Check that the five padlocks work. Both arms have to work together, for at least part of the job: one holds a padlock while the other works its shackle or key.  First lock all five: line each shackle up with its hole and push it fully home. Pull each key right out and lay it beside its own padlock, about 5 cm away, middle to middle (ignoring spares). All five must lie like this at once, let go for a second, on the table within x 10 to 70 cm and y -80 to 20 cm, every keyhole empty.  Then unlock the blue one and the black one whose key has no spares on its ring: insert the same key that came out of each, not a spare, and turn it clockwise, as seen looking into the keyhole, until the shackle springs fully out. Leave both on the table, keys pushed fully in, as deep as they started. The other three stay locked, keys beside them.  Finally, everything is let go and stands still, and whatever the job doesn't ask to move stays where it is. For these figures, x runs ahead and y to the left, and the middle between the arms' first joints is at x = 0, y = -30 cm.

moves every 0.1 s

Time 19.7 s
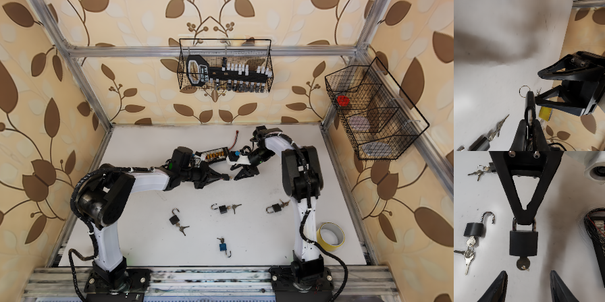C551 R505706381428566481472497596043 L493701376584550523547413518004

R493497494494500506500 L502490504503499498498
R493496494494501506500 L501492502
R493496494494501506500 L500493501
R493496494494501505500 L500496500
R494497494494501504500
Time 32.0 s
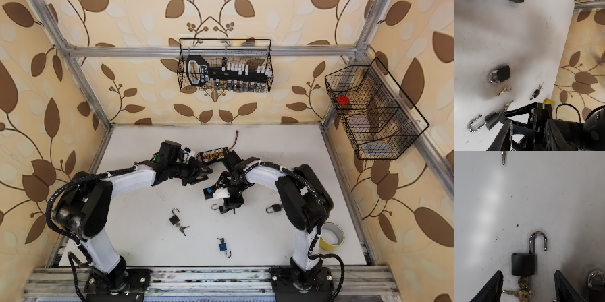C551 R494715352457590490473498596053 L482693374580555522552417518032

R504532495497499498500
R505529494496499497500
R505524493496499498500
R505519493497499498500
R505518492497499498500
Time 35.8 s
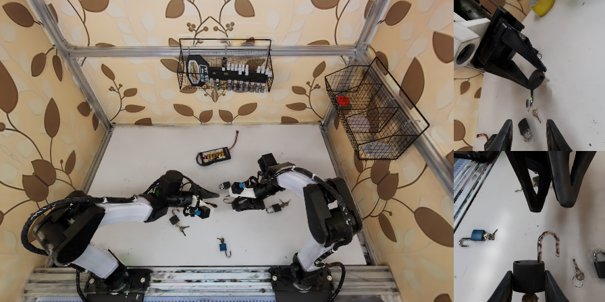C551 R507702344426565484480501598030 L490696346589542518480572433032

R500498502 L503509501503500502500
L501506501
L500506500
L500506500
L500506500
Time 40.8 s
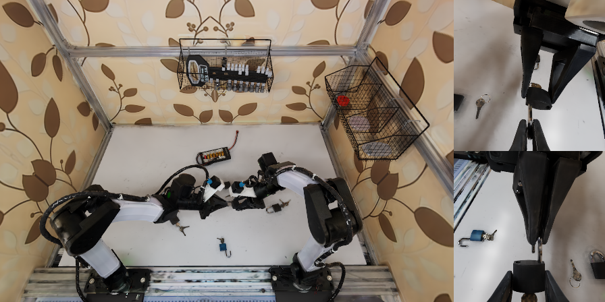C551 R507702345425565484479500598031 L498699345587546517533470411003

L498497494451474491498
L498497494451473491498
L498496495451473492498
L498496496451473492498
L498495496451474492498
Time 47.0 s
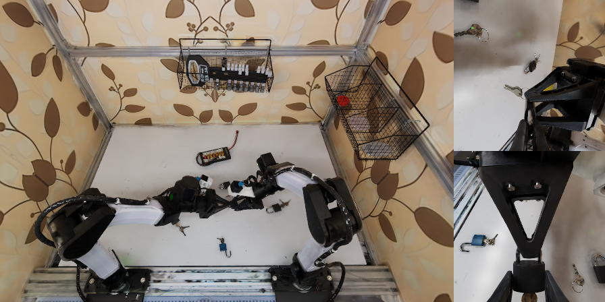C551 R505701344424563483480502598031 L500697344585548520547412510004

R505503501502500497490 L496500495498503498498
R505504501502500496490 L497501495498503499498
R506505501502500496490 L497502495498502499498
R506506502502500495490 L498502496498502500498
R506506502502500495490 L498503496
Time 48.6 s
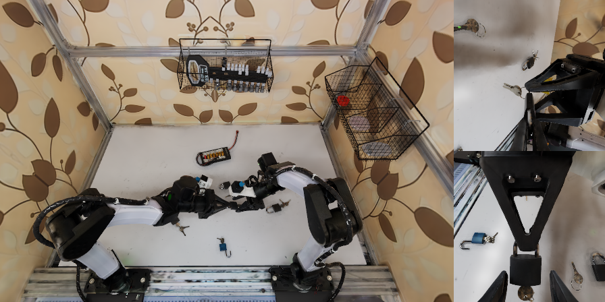C551 R506701345425564484480500598043 L500696343587546518545411510004

R502504501 L506506501
R500502499 L506506502
R500501500 L506505502
R504504501499501503500 L506504503
R509508502499500504500 L505502503
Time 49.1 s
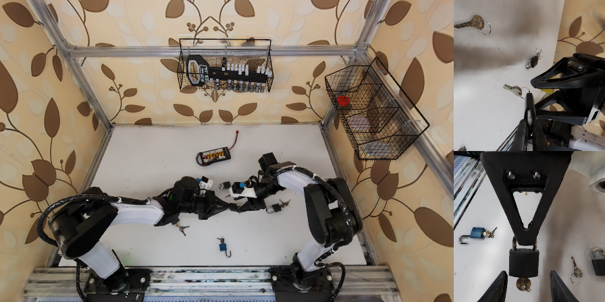C551 R508702345426566485480499598043 L500699343586548516546412511004

R511509502499500504500 L505498504
R509511498498499505500 L504495504
R503509494496498505500 L503495503
R499506491495498505500 L502497502
R496504491495499505500
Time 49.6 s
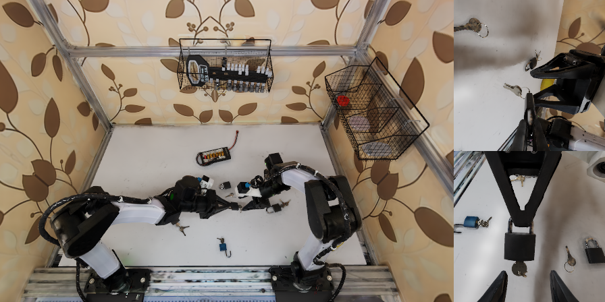C551 R512704347426566487480496598043 L501698343586547517546412511003

R496502491494500505500
R496502491494500504500
R495502492494500505500
R496502493495500504500
R497502495496500503500
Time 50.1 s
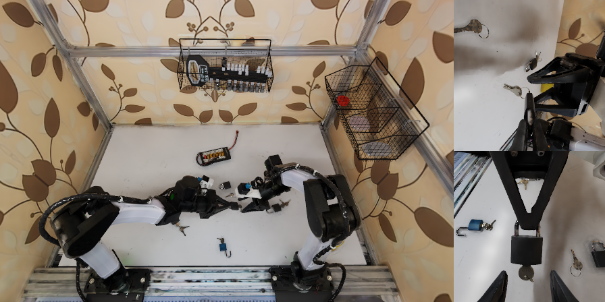C551 R511705346424563485479499598043 L501698344586548518546412511003

R498500498
hold
hold
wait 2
R500501500
R499502500502501500500
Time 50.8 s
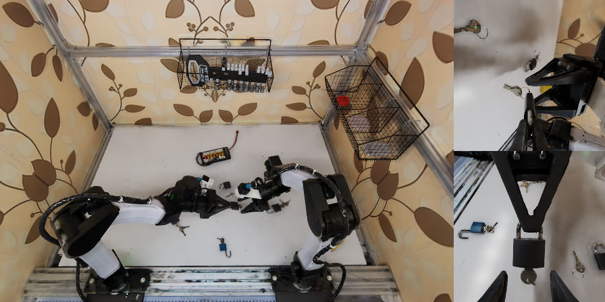C551 R511705345423562484479500598043 L501698344586547518546412510003

R499502500
hold
R499498501502501500460
R499497502502500500460
R499497501502500500478
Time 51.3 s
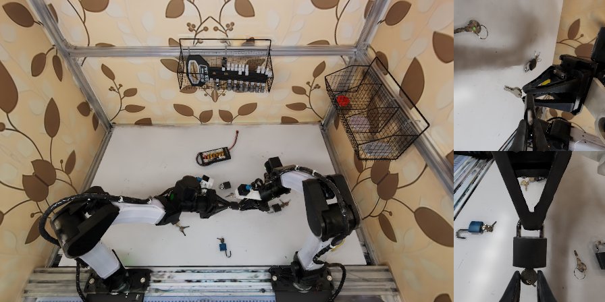C551 R511706345423562485480499598015 L501698344586547518546412511003

R499497501502500499486
R499497501502500499486
R499497501502500500486
R501499501
R504501501
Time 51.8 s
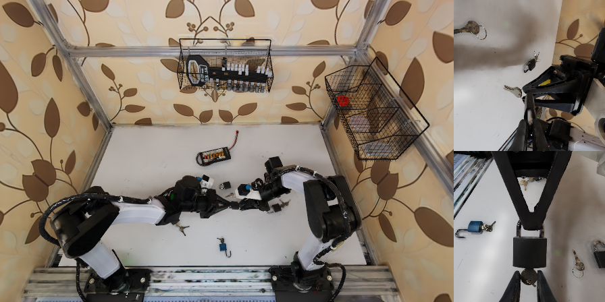C551 R511706345423562486481499598015 L501698344586547518546412510003

R509504502 L498500499
R514506503 L496500499
R517509503 L494499498
R519511503 L491499497
R519513502 L489499495
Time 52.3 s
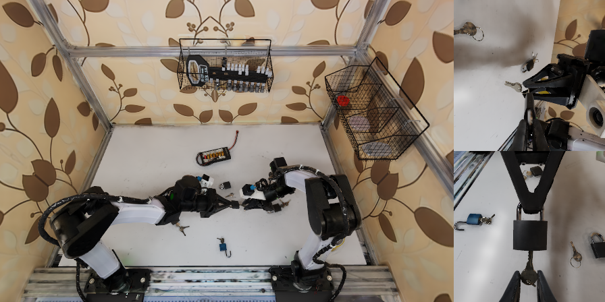C551 R516707346423562487481497598015 L501697344587546519545411510003

R519512502 L488499493
R517510497499498494490 L488501494
R516509492500498489490 L488505495497500502498
R516508484501498480490 L489512495497500503498
R517507477503498474490 L491515495497500504498
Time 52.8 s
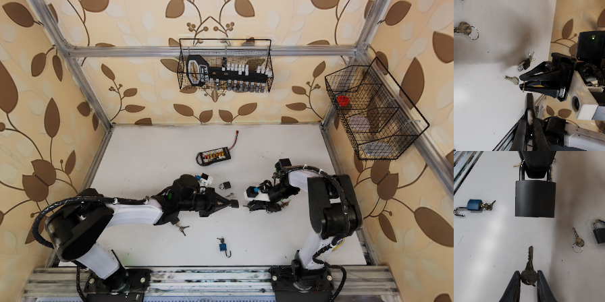C551 R520709345428569489480495598015 L501694344588545519544410509003

R517508471502499469490 L494523496496500505498
R520511471500502466490 L498531498496500507498
R514517477498504471490 L500540499496500508498
R508520482497505476490 L502541501496500508498
R500525489497505483490 L505535503498500507498
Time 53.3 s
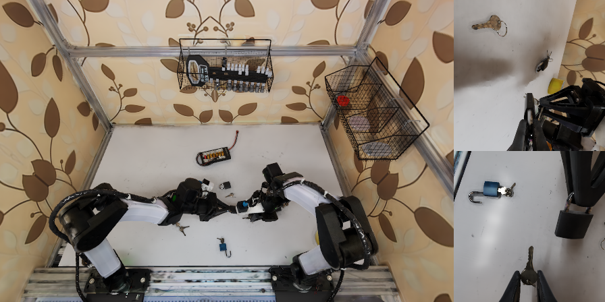C551 R520711335451586490476498597015 L501706343584552515551415515003

R493525495498505488490 L507529504500500505498
R491525501500504492490 L507523505502500504498
R492527503500504493490 L504521504502500503498
R496529500499504493490 L501516504502499502498
R495524502500504494490 L500512503503500502498
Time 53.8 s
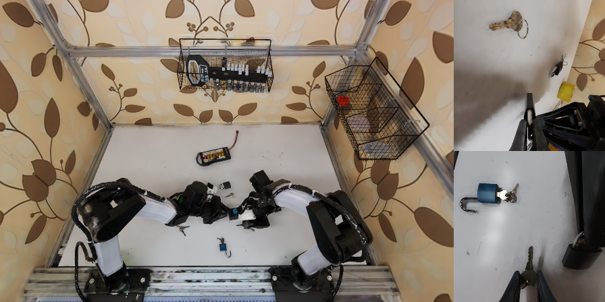C551 R515718332455589489478501597015 L503714344582556514554417516003

R492516505501503496490 L499507502503500501498
R491513505501503496490 L498505502
R494511504501502496490 L498505501
R496509504501502496490 L497507501
R501508504501502496490 L497507500
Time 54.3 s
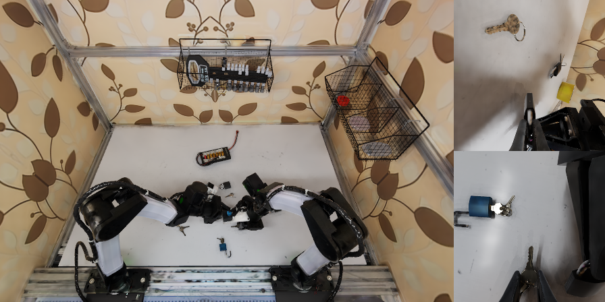C551 R510719331455589490479501598015 L503714344582555515553416515003

R503508504500502496490 L497507500
R505508504500502495490 L497505500
R505508504500501495490 L497504499
R505508504501501495490 L498503499
R505508504501500496490 L498503499
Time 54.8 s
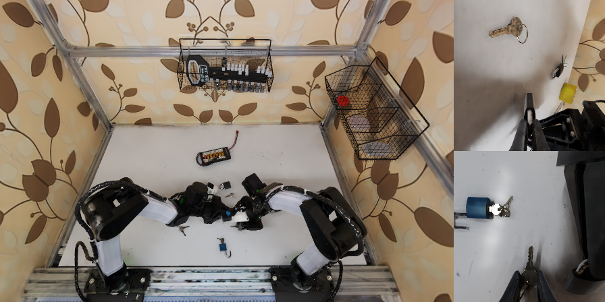C551 R510720331456589490480501598015 L503715345582556515554417514003

R505506504501500496490 L498503499
R505506504501500497490 L498502498
R504505504501500497490 L498502499
R505505503501500497490 L499501499
R505505503501500497490
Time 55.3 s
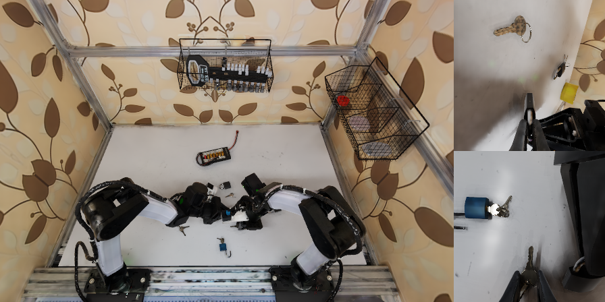C551 R510720332456589489480502598015 L503716344581556515554417514003

R505505503501500497490
R505505503501500497490
R505505502501500497490
R505505502502500497490
R505505502502500497490
R505505503502500497490
R505505503501500497490
R505504503502500497490 L500500500499500500514
R505504502502500497490 L499500500499499500512
R505502502502500497490 L498501499499500500509
R505501502501500497490 L496502499
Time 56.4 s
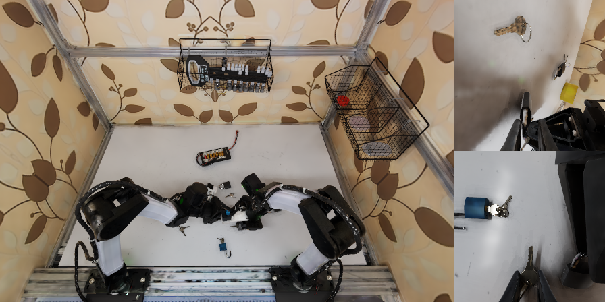C551 R510720332456589489480502598015 L503716344581556515554417514015

R505500502502500497525 L490504498
R505500503502500497525 L486505496
R505500502501500497520 L479502495
R502498500 L476496496
R500493499 L477478496502501498500
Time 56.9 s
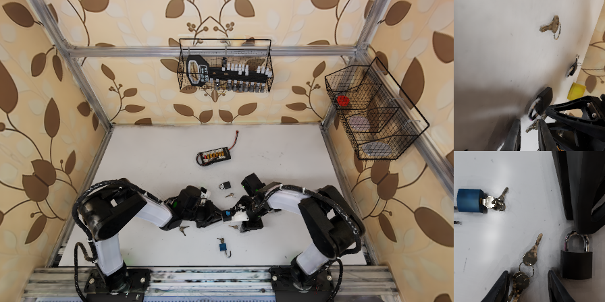C551 R511721332459591491480501598038 L495719342580559515556419518015

R499487500 L479462497503502497500
R498473501 L476455502508504499518
R498460502 L470459505511506502518
R498459502502500503500 L453479519523511509509
R499465499 L442493530535515514500
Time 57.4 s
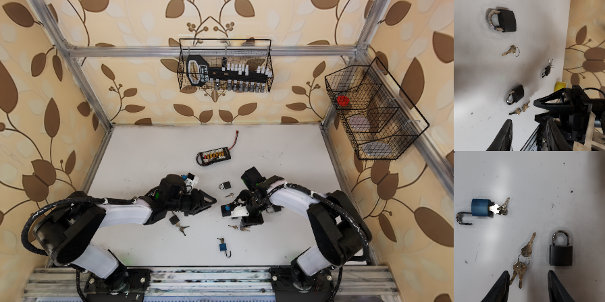C551 R511712334459591492481500598038 L483701350581552525554416499032

R494480500498504499515 L431500537546519519500
R487488504497508496515 L429498536554522522500
R463491518498521492509 L428493528559525526500
R444494528498534488500 L427491523561527529500
R428496531500544489500 L426491515560527534500
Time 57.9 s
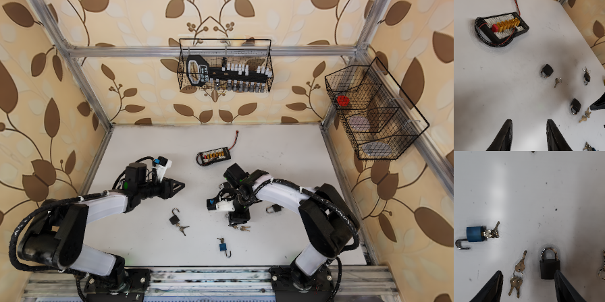C551 R501710336466594493491504600053 L455700366572552546570448450032

R422496531503551492500 L426491510559527537500
R421496523506554498500 L427491502558526541500
R419496517508555502500 L428491497556526544500
R419496507509554508500 L432491490553524546500
R417495500509553512500 L436490486550523548500
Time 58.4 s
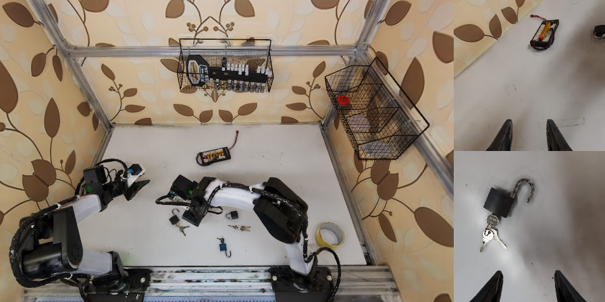C551 R465712338478596517547496588053 L416696372554546570559538429032

R432498497508546515500 L456491484539520539500
R444501498507539515500 L475493485528518530500
R469501505505528512500 L496497488516515517500
R482500511504519509500 L505499489507511508500
R490494513504511508500 L507499491503507502500
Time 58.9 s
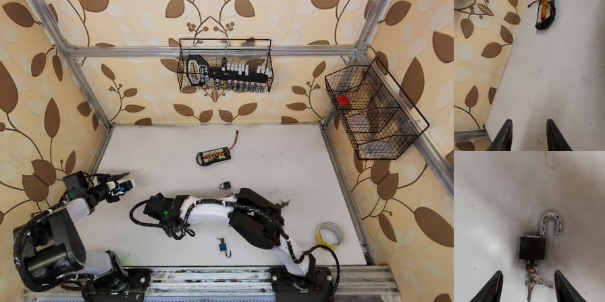C551 R450717333478593529574496568053 L405694370549543576530573439032

R490490511504507507500 L507500492500505498500
R491491510503504506500 L506500492499504497500
R492491508503503505500 L506500492498503496500
R492492508503502505500 L505500493498502496500
R492492508503502505500 L504500496498501497500
